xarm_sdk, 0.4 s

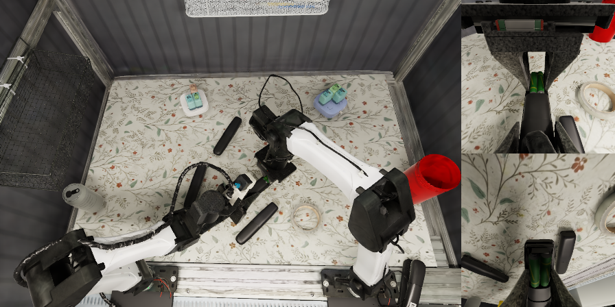R 278 -63 115, -13 14 -98, -76 -65 0, 20. L 231 -8 121, 58 -70 -42, -77 -63 0, 33. Camera -1 -3 868, 42 7 -90, 2 -100 -6
right.set_servo_cartesian([277.8, -62.7, 114.6, 179.8, 10.9, -49.4])
right.set_gripper_position(187)
left.set_servo_cartesian([231.4, -8.4, 120.7, -179.6, -65.5, -51.0])
left.set_gripper_position(309)

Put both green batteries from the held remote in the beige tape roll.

right.set_servo_cartesian([278.4, -63.4, 120.5, 180.1, 13.4, -49.4])
right.set_gripper_position(0)
left.set_servo_cartesian([231.4, -8.9, 121.7, -179.7, -65.6, -51.3])
left.set_gripper_position(0)
